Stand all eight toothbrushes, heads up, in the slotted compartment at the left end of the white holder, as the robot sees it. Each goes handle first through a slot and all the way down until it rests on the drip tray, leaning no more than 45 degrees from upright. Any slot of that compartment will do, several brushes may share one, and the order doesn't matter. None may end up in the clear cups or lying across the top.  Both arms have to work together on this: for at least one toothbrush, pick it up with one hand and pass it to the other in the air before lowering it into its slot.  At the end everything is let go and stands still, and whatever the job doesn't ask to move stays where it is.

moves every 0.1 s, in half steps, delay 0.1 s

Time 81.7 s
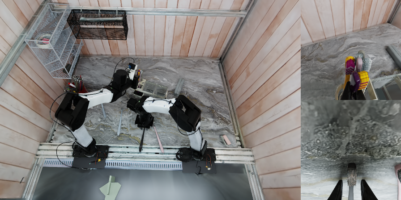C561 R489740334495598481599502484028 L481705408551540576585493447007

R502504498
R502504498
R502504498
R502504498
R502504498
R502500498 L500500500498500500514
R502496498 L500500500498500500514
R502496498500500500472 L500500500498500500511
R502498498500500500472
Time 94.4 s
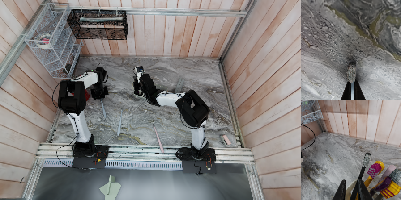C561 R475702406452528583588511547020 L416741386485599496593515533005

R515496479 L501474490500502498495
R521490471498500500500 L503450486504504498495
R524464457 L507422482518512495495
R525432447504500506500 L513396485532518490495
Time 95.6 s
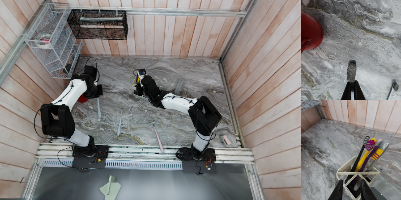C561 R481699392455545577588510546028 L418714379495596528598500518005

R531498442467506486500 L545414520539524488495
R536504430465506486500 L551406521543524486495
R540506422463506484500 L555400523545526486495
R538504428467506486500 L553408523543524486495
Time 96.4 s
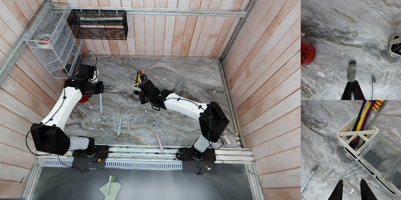C561 R489706373466574558591509541028 L428697380510584553599490498005

R544510414465508486500 L566392537551524483495
R544510416467506486500 L566394537551524483495
R546512412465506486500 L568392541553524483495
R545516408463506486500 L572390542555524481495
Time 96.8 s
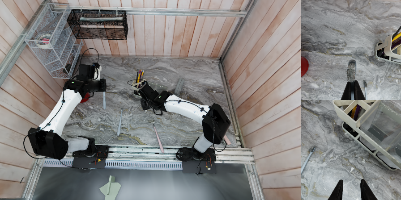C561 R493710362474584547592507538028 L435690383518576563598487488005

R545516410465506486500 L572394540553524481495
R547520407463506484500 L574396544555526481495
R551526403461508482500 L576398544557526481495
R550526411463508482500 L572402540553524481495
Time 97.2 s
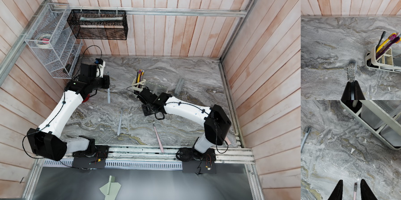C561 R496714352480592534593507536028 L443684388527564572596485477005

R553530407459508480500 L580400546557528481495
R555534405457508476500 L589398552561530479495
R548528421465506480500 L576412544553526481495
R546528428465506480500 L580414546553526481495
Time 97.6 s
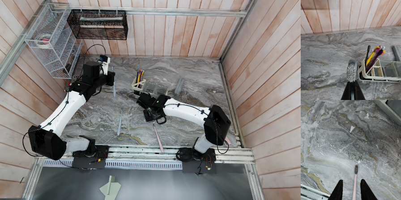C561 R500718341486597520594506534028 L452679394537551578593486465005

R545528434465506478500 L585408550559528479495
R541524444469504480500 L576410542553524479495
R537520450473504481500 L580416544549522481495
R536512454477504483500 L583414548545520484495
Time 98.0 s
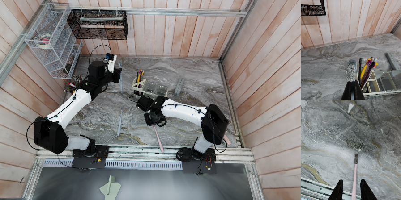C561 R502722336491599510594505533028 L460678401545539580589487456005

R534510458479504485500 L591414551543518484495
R532508462481504485500 L570410538539514484495
R530506468485504487500 L562398535537510484495
R529504473487502487500 L552394533535508484495
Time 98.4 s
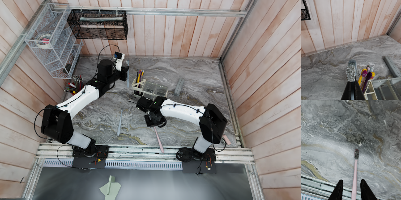C561 R503723334493600506595505532028 L468681406550536579586488451005

R529502474489502489500 L554400535533506484495
R529500474489502489500 L550414532529506486495
R529500474489502489500 L541422522525506487495
R525500477490502491500 L535420520525504487495
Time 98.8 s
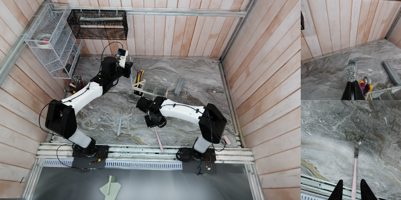C561 R503723334494600504595505531028 L474679411551532580585489449005

R521498483494502492500 L531418518525504487495
R513498489496502494500 L531420518525504487495
R508496496 L531422518525504487495
R502496500 L531424518525506487495
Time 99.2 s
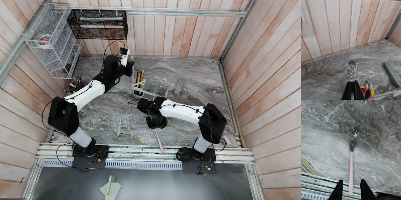C561 R506724331499600500595501530028 L475680414551532580586489450005

R498496502 L531422516525506487495
R496496504 L529420511525506487495
R496496504 L526418507525506487495
R496496504 L524418505525506487495
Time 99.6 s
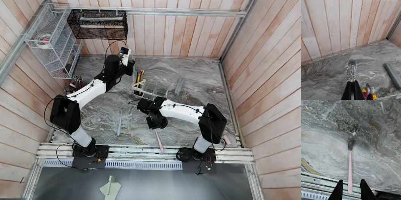C561 R507724331499600500595501530028 L476680415551532580586489450005

R496496504 L524418505523506487495
R496496504 L524418505523506487495
R496496504 L524418503523506487495
R496496504 L522428503521504487495
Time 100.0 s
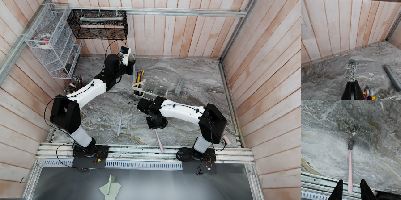C561 R507724331499600500595501530028 L477677416552528581585490449005

R496496504 L514448501516502491495
R496496504 L506468500510502493495
R496496502 L500482500506500496495
R496498502 L498492498
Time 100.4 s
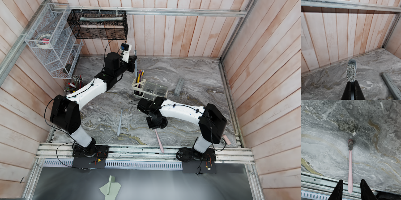C561 R507723331499600500595501530028 L479671417554520582584490447005

L498496498
hold
L498502498
L498502498
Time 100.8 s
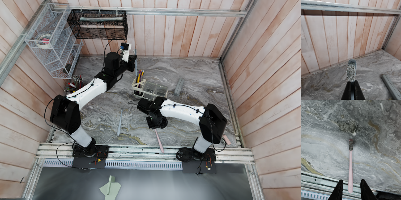C561 R506723331498600500595502530028 L480670417554519582584490447005

L498502498
L498502498
L498502498
L498502498
L498502498
L498502498
R502514500488500497500 L498510494
R502526498476500491500 L498518492502500500495
R502548494465498488500 L495534490
R507566488459498484500 L497544490
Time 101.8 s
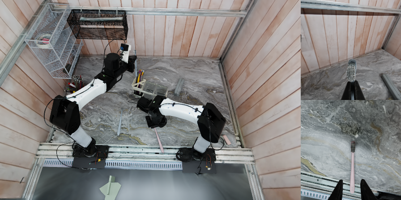C561 R505725333499600495596503529028 L479673416554520582584490447005

R511568481467496488500 L499544490506500498495
R509560482478496493500 L499536490510500495495
R505546484488496499500 L501546486510500495495
R509544486490496499500 L501556482510500495495
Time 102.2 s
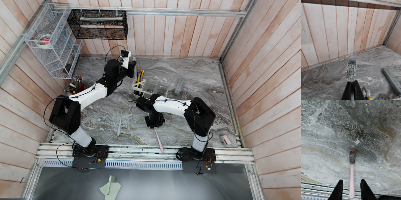C561 R505733332502599485596502529028 L478682413554520582584490447005

R511540485492498494500 L503558484508500496495
R511536487492498494500 L503558484506500498495
R511532487492498494500 L501556488
R515532485492498494500 L501560488502498500495
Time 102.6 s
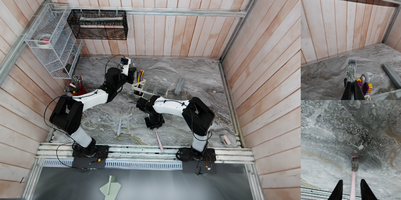C561 R504736332501599485595503530028 L477690409555517582583490446005

R515530485492498492500 L501562490
R517528483492498492500 L504548494
R515528485492498492500 L502540498498500500495
R517528485492498492500 L500538498
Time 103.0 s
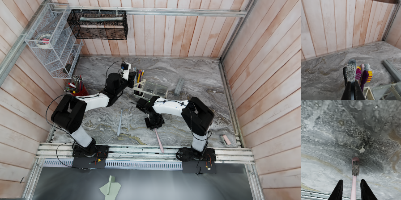C561 R504737333501599485595503530028 L477696407555517582583490446005

R517528485490498493500 L500540498
R517526483490498493500 L500546498496498504495
R517526483490500493500 L500548498494498504495
R519526483492500492500 L500546498494498504495
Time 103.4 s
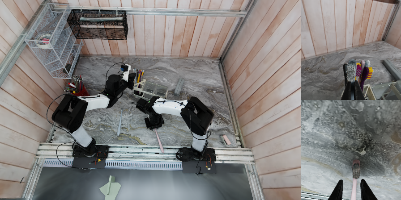C561 R504738333501599485595504530028 L477698406555517582583490446005

R519526483492500492500 L502546496494500504495
R519526483492500492500 L502542498494500504495
R517522485492500492500 L502536498496500504495
R517522485492500492500 L504532500
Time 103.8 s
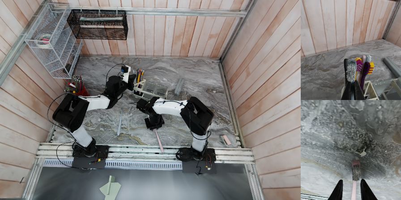C561 R504739332501599485595504530028 L477700406555518582584490446005

R517520485491500490500 L504530500
R517520483490500491500 L504530500
R517518485492500492500 L502530500496500504495
R513510487494500494500 L502528500496500504495
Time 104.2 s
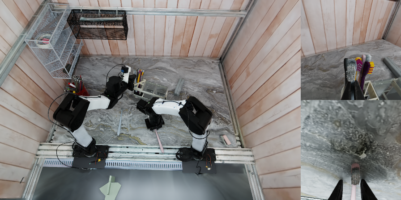C561 R505740332503599483595502530028 L477702406555518581583490446005

R511506489496500496500 L500516500
R511506489496498496500 L500504500
R511506489496498496500
R511506489496498496500
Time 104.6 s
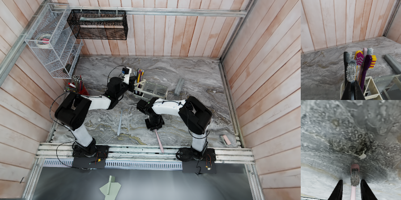C561 R505740332503599483595503530028 L477704406555520581584489446005

R511506489496498496500
R511506489496500496500
R511506489496500496500
R511506489496500496500
R511506489496500496500
R511506489496500496500
R511502489496498496500 L500498500500500500515
R511498489496498496500 L500498502500500500515
R512498491496500496472 L500498500500500500512
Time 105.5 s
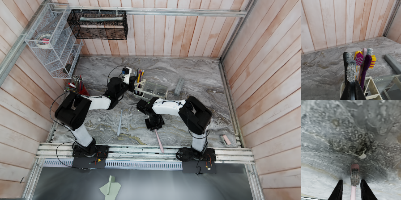C561 R505740332502599483595503530028 L477704406555520581584490446018

R512500491496500496472 L500500500
R504498492496498498489 L498500494
R502498494498498500495 L493500490
R500476492502498502495 L487500479496500500500
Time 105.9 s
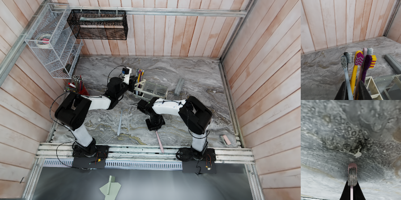C561 R506740331504598482595501530005 L477705405555521581584490446019

R500454492506498504495 L480492471
R498432494520498509495 L472468459
R492412498535498516495 L465456452504500498500
R488404507545500522495 L472464459494498500508
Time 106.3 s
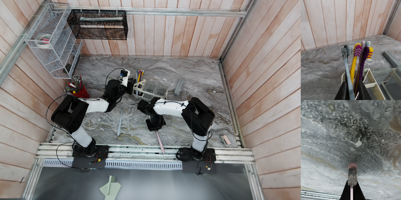C561 R506734329500599487595504532005 L473702400555520581584490446019

R491406514551502521495 L480482471484496505508
R491408524553504521495 L483502475469492512505
R490408531555504523495 L479514473457488516500
R486404541557506525495 L478510465451486517500
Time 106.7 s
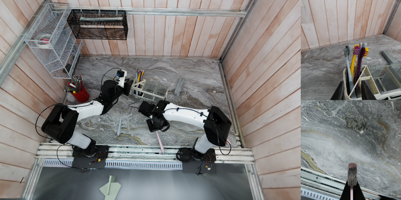C561 R505723328491599505593507535005 L470699396552526581585490449026

R484400547559506527495 L476514457447486517500
R481396557559506527495 L469530449443484519500
R477392563562506529495 L465544442439484521500
R479414555547506524495 L470540453453486516500
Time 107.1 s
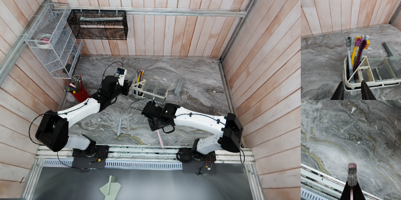C561 R505710332480593530592507538005 L468699390544549575589487457026

R473408559549506526495 L469538449455486516500
R469398566552504529495 L467534446455484516500
R469406558547502528495 L474518455463488512500
R467394566552502531495 L472516453463486512500
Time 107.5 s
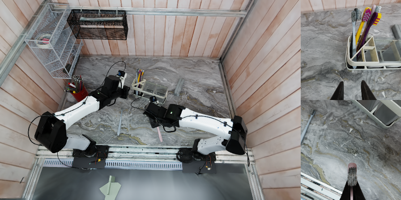C561 R504703338475586545592507539005 L465705384536566566592487464026

R468390574554502533495 L469522448459484512500
R469400566548502530495 L474520453465486512500
R470398572550502532495 L473526449463486512500
R474398579552502531495 L469534446459484516500
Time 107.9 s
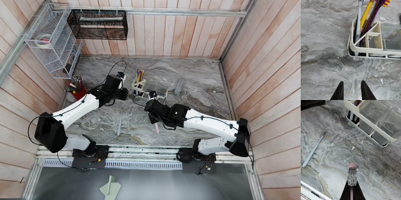C561 R501694344467575558590508542005 L462707378529577557594486470026

R478406573548504530495 L474532453463486514500
R476400579552502531495 L473532449461486516500
R472392586554502535495 L469534446457484516500
R476398577550502534495 L473528451463486514500
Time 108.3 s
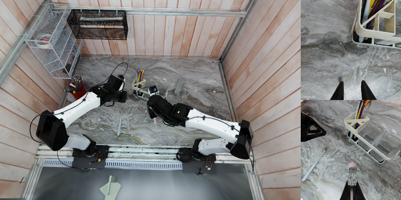C561 R499689353461562568589507544005 L459712373521587545597488477026

R472392582552502535495 L473530449461484514500
R468386584556500537495 L473534443457484516500
R474394575550500535495 L477526449461486514500
R470396580546498534495 L479524451463488512500
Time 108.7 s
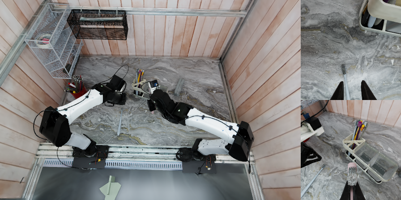C561 R498684364457546578589506545005 L456717368513594531598492484026

R466396584544498532495 L479522451463488512500
R465396594544498532495 L479522451461488512500
R471402568537498528495 L482516461468488510500
R469394568531496526495 L482512461470488510500
